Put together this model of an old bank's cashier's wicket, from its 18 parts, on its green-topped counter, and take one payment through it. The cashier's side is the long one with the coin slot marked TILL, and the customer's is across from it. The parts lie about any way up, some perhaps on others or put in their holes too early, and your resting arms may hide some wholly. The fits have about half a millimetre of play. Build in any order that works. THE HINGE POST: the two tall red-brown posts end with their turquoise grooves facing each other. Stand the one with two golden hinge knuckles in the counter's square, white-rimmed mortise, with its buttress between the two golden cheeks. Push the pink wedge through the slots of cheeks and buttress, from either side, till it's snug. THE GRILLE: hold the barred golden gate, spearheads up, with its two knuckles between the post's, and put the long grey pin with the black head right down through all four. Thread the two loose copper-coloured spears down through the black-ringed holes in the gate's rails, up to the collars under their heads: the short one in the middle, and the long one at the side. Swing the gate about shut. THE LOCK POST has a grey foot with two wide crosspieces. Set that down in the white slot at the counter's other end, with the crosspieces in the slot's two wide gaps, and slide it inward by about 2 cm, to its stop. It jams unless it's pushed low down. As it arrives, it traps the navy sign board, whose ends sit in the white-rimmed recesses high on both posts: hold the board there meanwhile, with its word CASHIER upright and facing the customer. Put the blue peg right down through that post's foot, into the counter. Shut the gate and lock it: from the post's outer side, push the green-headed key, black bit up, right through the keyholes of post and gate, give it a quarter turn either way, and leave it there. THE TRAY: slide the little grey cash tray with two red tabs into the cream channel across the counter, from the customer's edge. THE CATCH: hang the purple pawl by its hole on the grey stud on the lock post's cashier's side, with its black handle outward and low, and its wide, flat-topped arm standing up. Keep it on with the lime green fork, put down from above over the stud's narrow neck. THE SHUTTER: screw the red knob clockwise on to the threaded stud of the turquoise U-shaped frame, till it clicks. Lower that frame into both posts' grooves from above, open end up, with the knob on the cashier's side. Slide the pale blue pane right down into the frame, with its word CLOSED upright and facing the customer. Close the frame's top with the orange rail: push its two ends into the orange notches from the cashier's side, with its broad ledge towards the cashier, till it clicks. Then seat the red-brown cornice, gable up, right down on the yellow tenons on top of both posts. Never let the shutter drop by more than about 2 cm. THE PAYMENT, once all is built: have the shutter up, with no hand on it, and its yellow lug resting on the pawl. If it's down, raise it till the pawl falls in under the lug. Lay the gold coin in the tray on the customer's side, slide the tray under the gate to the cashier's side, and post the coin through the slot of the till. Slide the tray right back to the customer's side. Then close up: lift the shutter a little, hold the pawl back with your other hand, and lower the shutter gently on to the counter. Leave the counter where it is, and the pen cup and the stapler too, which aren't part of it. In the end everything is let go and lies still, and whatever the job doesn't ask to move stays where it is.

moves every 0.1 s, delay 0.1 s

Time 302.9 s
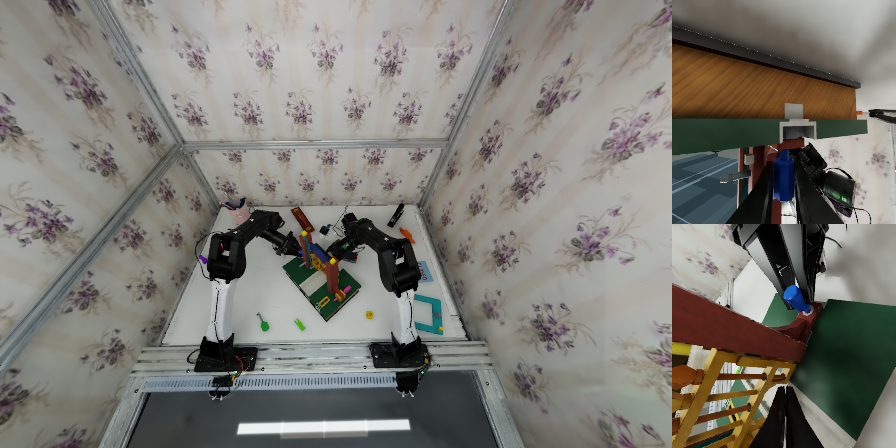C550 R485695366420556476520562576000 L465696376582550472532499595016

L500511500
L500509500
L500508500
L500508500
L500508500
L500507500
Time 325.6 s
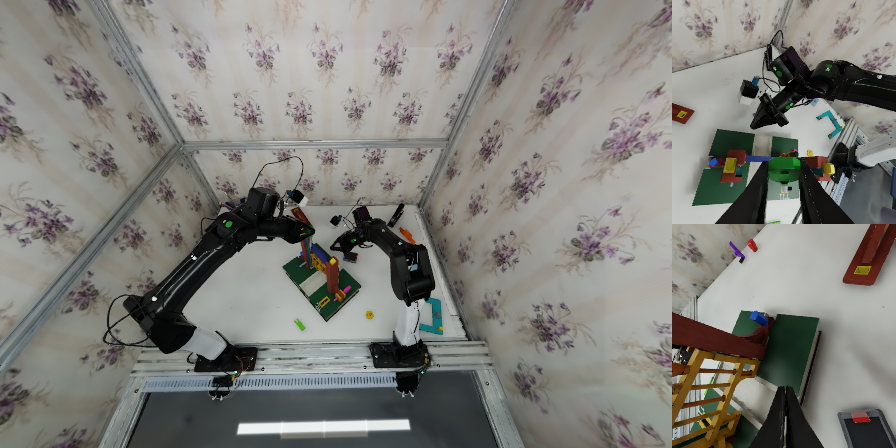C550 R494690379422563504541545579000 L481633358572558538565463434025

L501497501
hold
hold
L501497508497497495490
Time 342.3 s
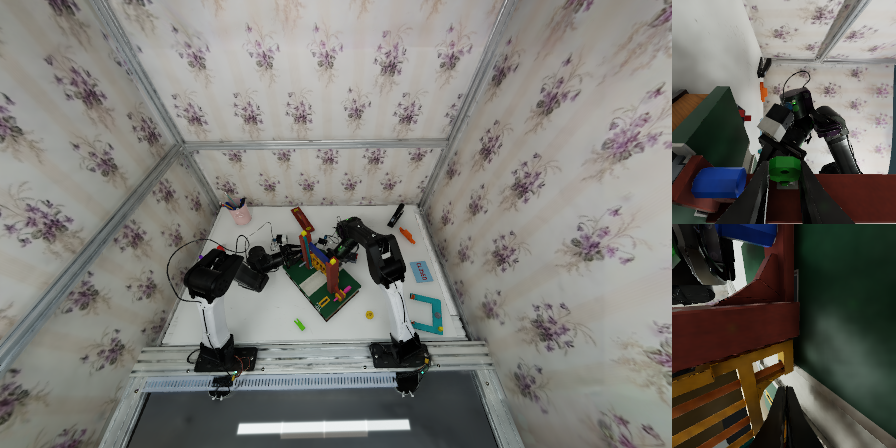C550 R486701355434556450545583534000 L469685376590499544498400501025

R501499499 L498500503
R501500499 L504500498
L515500489500506501490
L514500488500506501490
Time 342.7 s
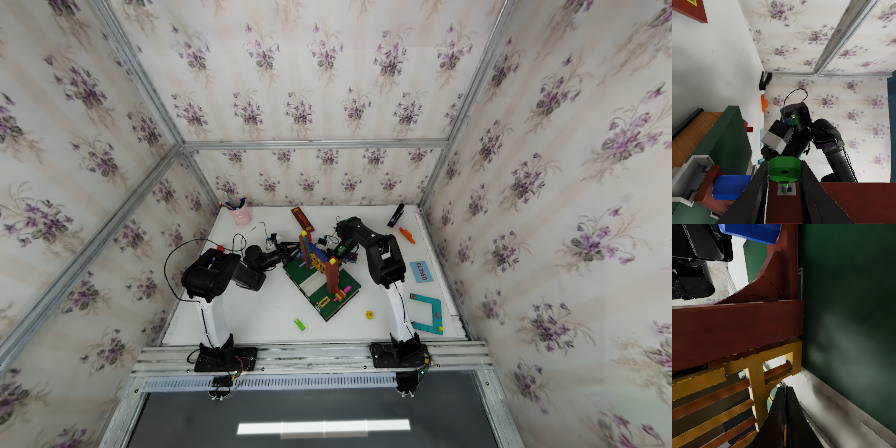C550 R486701355434556450545583533000 L464686380586499551498400501025

L513500489500506501490
L509500492500505501490
L505500494500503500490
L503500496
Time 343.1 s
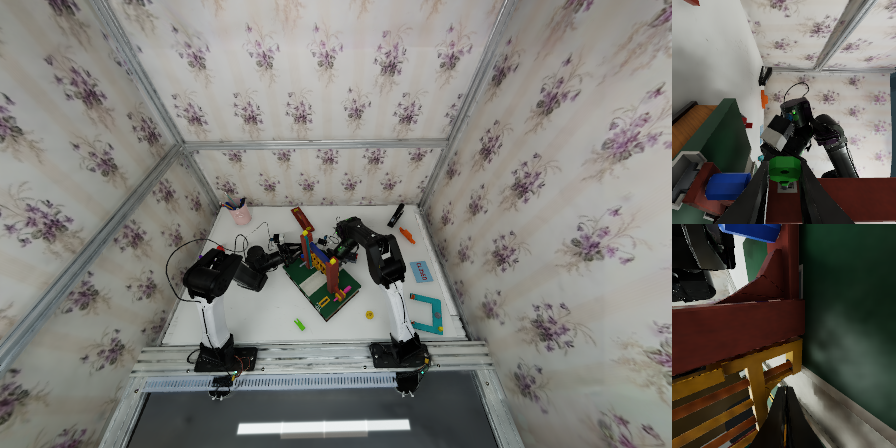C550 R486701355434556450545583533000 L466686378588499548498400501025

L501499497
L500500498
hold
hold
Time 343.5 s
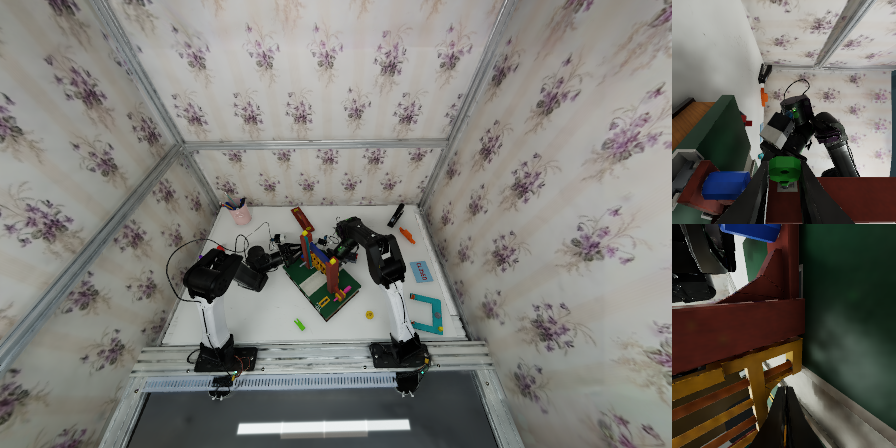C550 R486701355434556450545583533000 L467686378588499547498400501025

hold
R500499500
R500498500
R500497500
R500497500
R500496500
R500495501
R500495501
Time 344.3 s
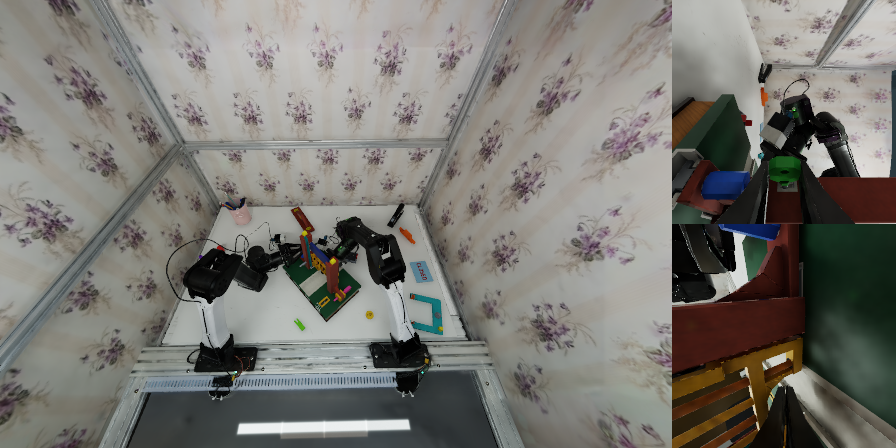C550 R486701355434556449545583532000 L467686377588499547498400501025

R500495501
R499496502
R499496502
R499496502
R500496502
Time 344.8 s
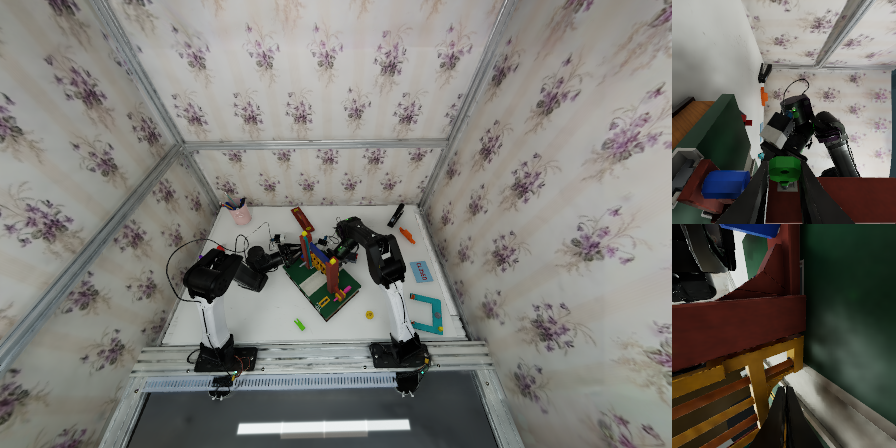C550 R486700355434556449546583532000 L467686377588499547498400501025

R500497501
R500497501
hold
hold
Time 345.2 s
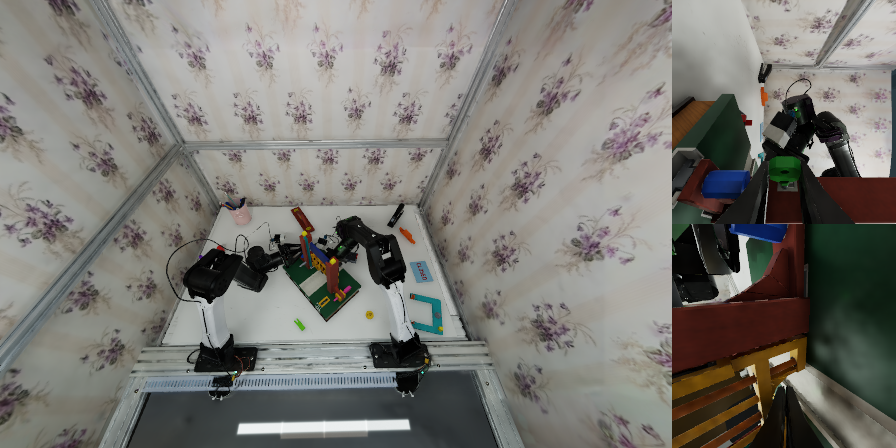C550 R486699355434556450545583533000 L467686377588499547498400501025

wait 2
R500500500
R500499499
R499498499
R499497498
R499498498
R499499498
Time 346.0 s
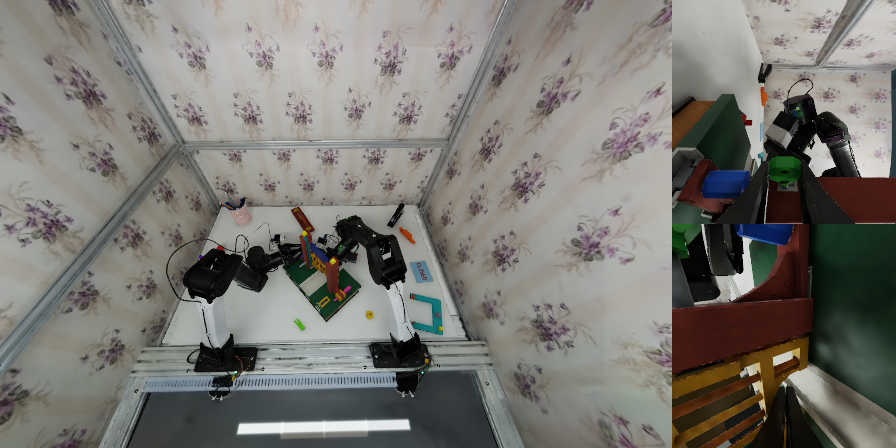C550 R486699355434556450545583533000 L467686377588499547498400501025

R499500498
R499500498
R499500498
R499500498
R499500498
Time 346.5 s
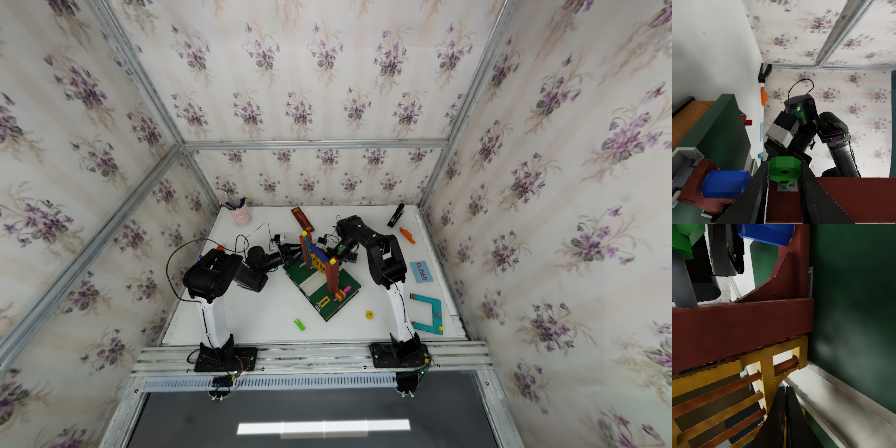C550 R486699355434556450545583533000 L467686377588499547498400501025

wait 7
R500500499
R500499500
hold
L501500500
L501500499500500501490
L502500498
L502500497
L503500497501501501490
L504500497
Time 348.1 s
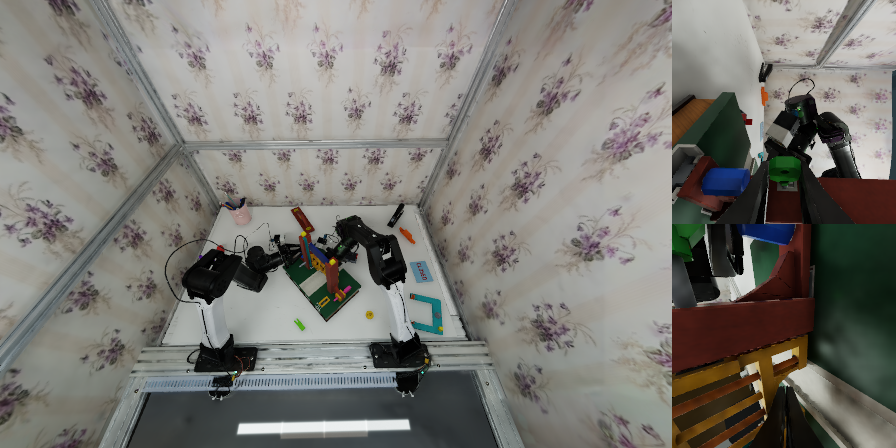C550 R486699355434556450545583533000 L467686377588499547498400501025

L504500497502501502490
L504500496
L504500496
L504501496
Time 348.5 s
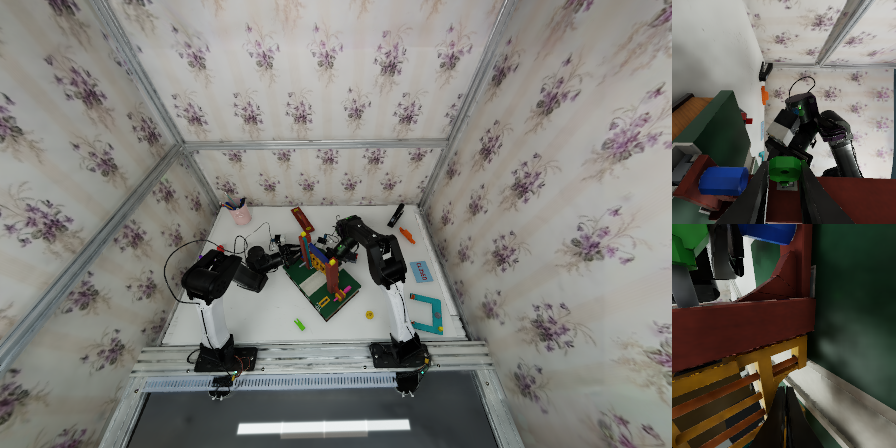C550 R486698355434556450545583533000 L468685376589500546499400501025

L503501497
L503501498
L503501498
L503501498
L503501498
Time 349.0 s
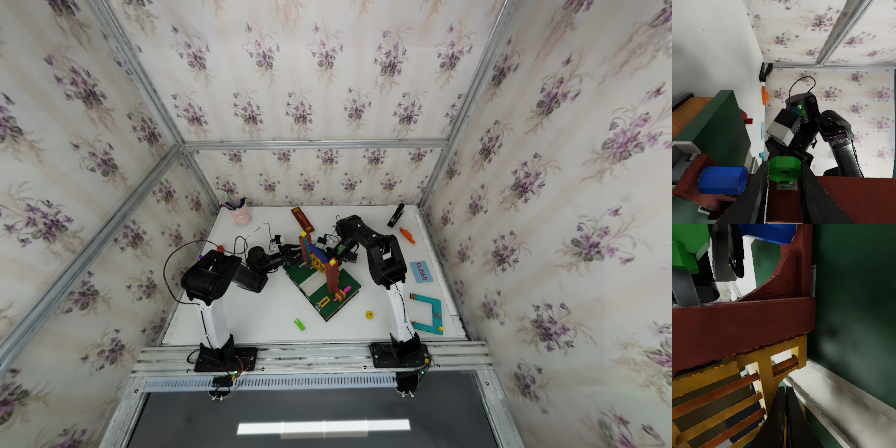C550 R486698355434556450545583533000 L468685376588500547500400500025

L502501498
L502501498
L502501498
L502501498
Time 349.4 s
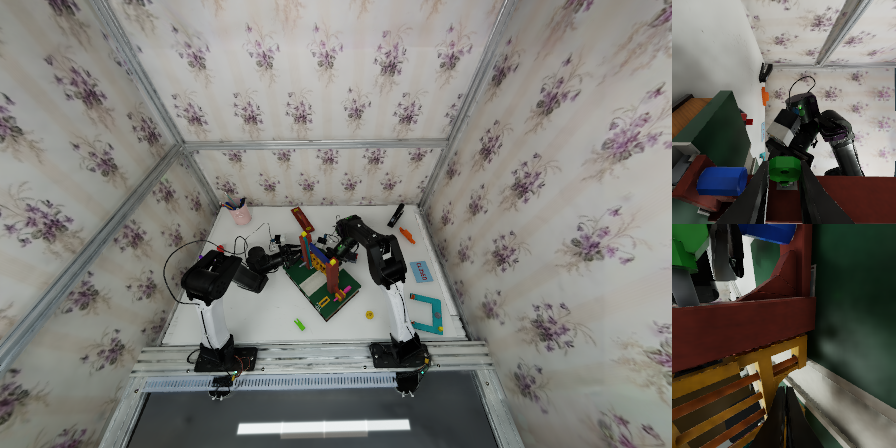C550 R486698355434556450546583533000 L468685376588500547500400499025

L502501498
L502501498
L501501498
L501501498
L501501498
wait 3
L501501498
L501501498
R500500501 L502501497
R501501501 L501501498
L498501501499499500490
R502501501 L497501502
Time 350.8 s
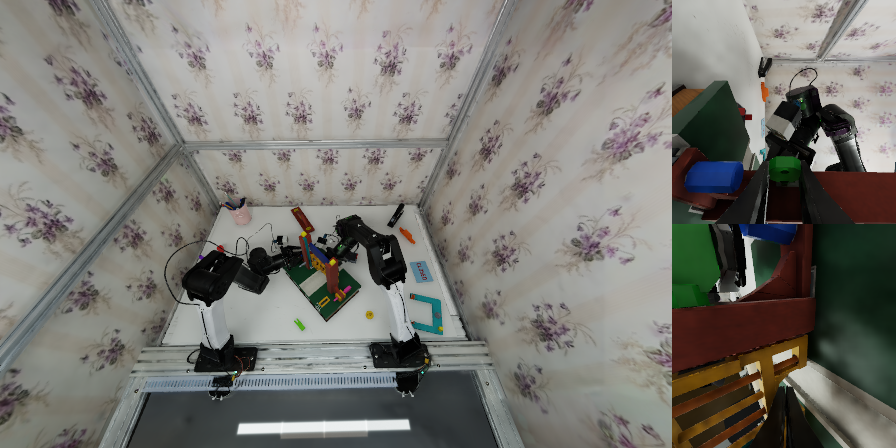C550 R486698355434556450545583533000 L470685374589500545500400499025

R502501501 L498501500
R502501501 L499501499
R502501501 L500501498
R502501501 L501501497
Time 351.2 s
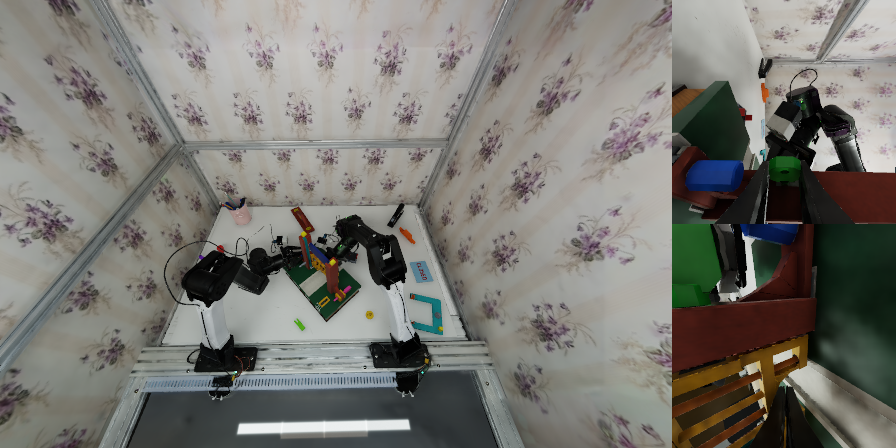C550 R486698355434556450545583534000 L470685374589500546500400499025

R502501501 L501501497
R502502500 L501501497
R501502500 L502501497
R501502499 L502501497
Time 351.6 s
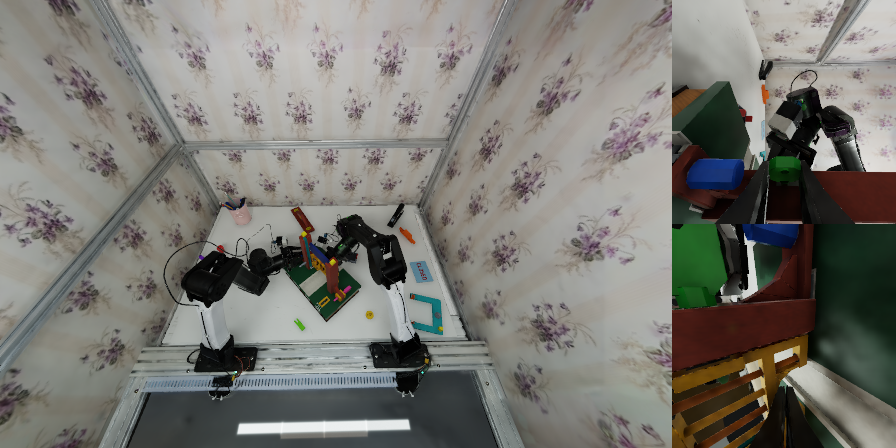C550 R486698355433556450545583533000 L470685374588500547500400499025

R501502499 L501501497
R501502499 L501501497
R501502499 L501501497
R501502499 L501501498
R501502499 L501501498
R501502499 L501501498
R501502499 L501501498
R501502499 L501501498
R501502499 L501501498
R504503503 L500501499
R508503507501500500500 L500500500
R515501514
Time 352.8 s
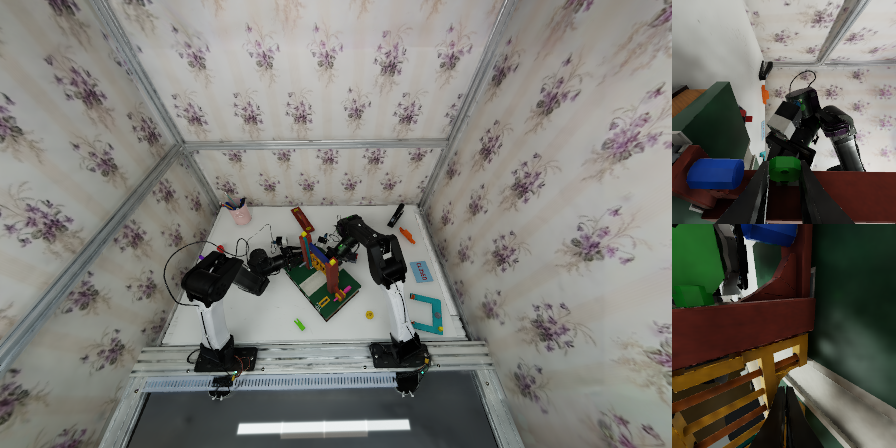C550 R486698355434555449545584532000 L470685374588500547500400499025

R519499520
R524494527505505495529 L500501500497500503490
R526491527507509489529 L501501499495498506490
R526490524508512483519 L500501499493498509490
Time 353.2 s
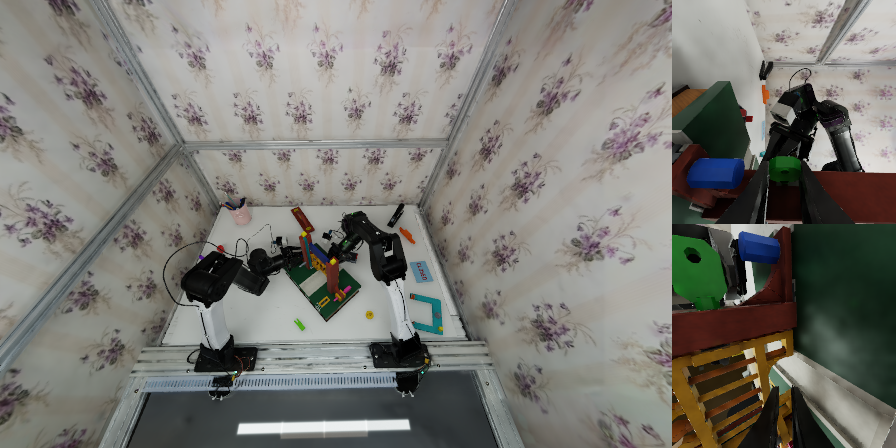C550 R492697361432555452547583529028 L470685374588503548502400502025

R526487526510514480500 L500502500493498510490
R526484528513515479500 L501501500493499510490
R527484530514516478500 L501502501493500510490
R528489531513518477500 L501501501493500511490
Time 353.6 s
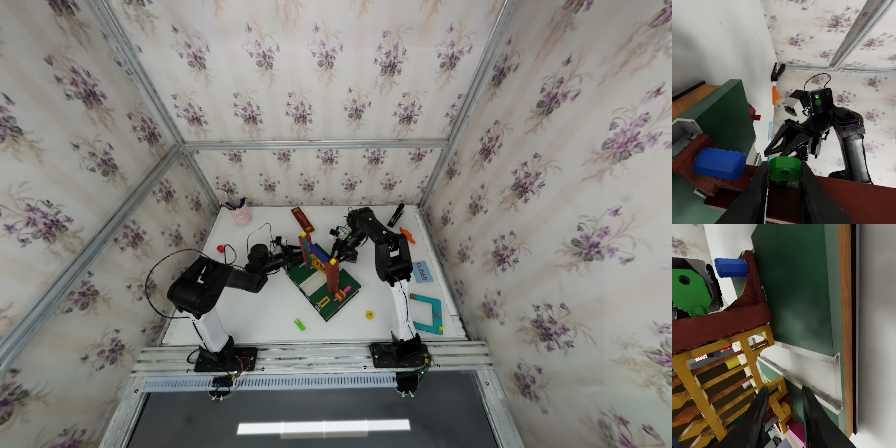C550 R497695365436566460562575525028 L470686374586513549509401510025

R528493532512518476500 L500501501493500511490
R528495532512519476500 L500502501492500512490
R529494532513520477500 L500502501492500512490
R529493531513520477500 L500502501492500512490
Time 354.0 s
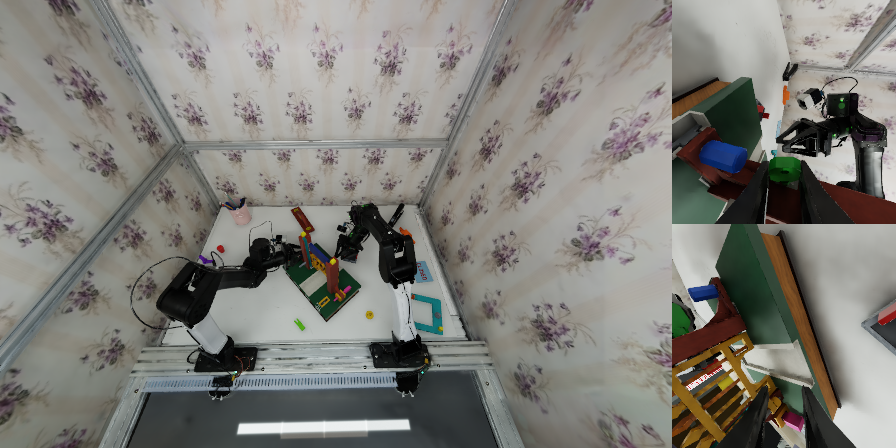C550 R503696370446579470579559516028 L470686374585525547519403518025

R530493531513521477500 L499502501491499512490
R529495529512521477500 L499502501491499513490
R529495529513521477500 L499502501490499514490
R529494528513520477500 L499502501490499514490
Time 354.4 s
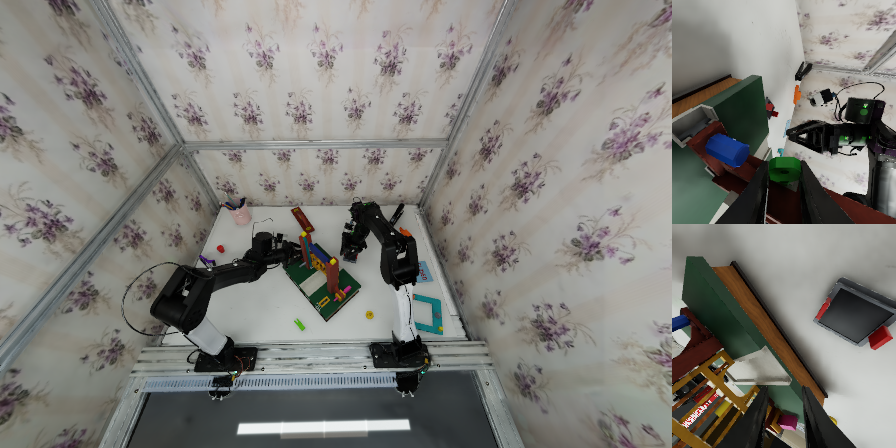C550 R510697374460589480591542504028 L470686374582537543528408526025

R529493528514520476500 L498502501489499515490
R530492527514520476500 L497502501489498515490
R530491527515521476500 L497502501489498516490
R528491526516520476500 L497502501489498516490
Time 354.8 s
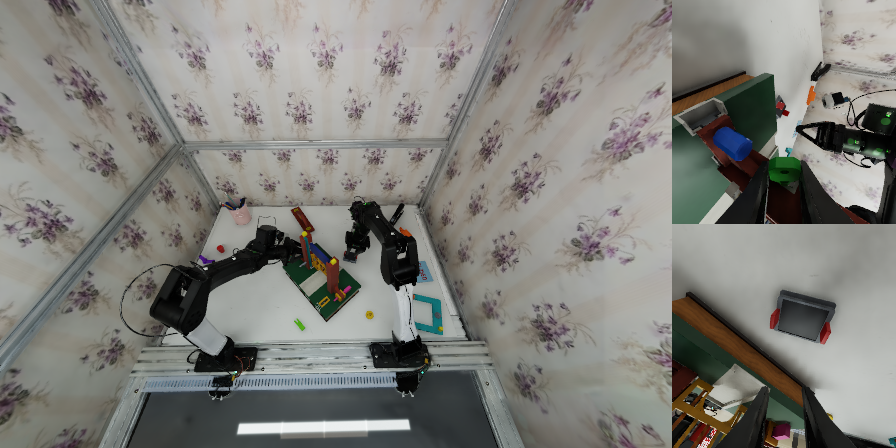C550 R517700377477596486597522489028 L470686374577551538539415536025

R526490524516518476500 L497502501488499516490
R519488522515514481500 L498502501491499512490
R514491520514509487500 L498502501493499510490
R510494519513506491500 L497502501495499508490
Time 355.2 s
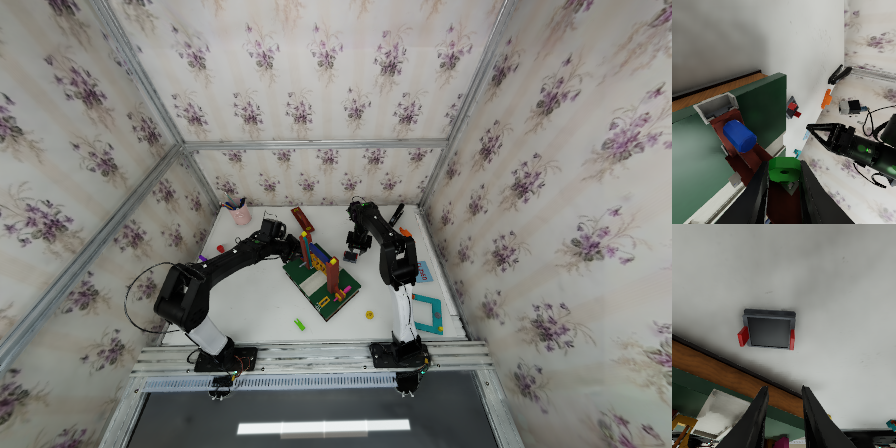C550 R523701378493599491597505477028 L470686374570563533548424544025

R508496518512504493500 L498502501495499508490
R506499516511503494500 L498502501495500508490
R505500515511503495500 L498502501495500508490
R505501515511503495500 L498502501495500508490
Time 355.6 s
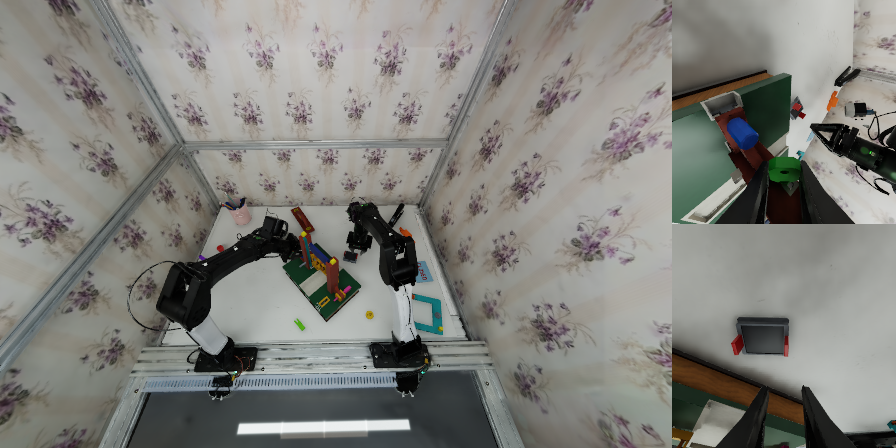C550 R524703379496600493597502474028 L470686374567568530551428547025

R504498516511502496500 L498502501492499511490
R504493517511502496500 L497502501489499514490
R504491517511502496500 L497502501487499516490
R504491515511502496500 L496502500487499517490
